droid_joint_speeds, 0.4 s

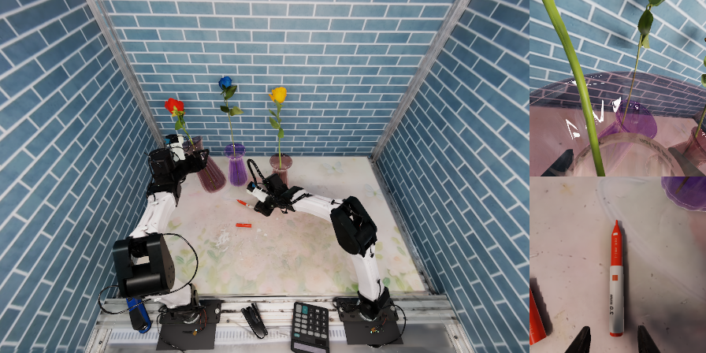R joints 40 124 91 -20 -12 -15, 398 74 56, 32 53 -79, 86 -51 0, 37. L joints 10 88 67 8 32 -21, 482 301 297, 90 -38 -20, -26 -85 46, 70. Camera -125 65 888, 64 -2 -77, -1 -100 1

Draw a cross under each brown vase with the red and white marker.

[0.02, 0.20, 0.11, 0.07, 0.00, 0.02, 0.59, 0.00, 0.00, 0.00, 0.00, 0.00, 0.00, 0.69]
